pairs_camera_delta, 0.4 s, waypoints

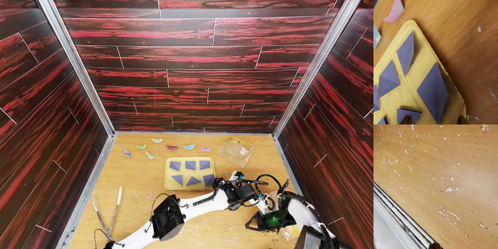R 262 431 702, -71 50 49, 70 45 56, 0. L 163 296 841, -12 -10 99, 64 75 15, 34. Camera 888, -1 -70 -71

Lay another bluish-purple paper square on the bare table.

R: rotation rx=-0.1 ry=-0.1 rz=+0.1 | L: position x=-2 y=+6 z=+28 rotation rx=-0.2 ry=-1.1 rz=-0.9 grip=-1
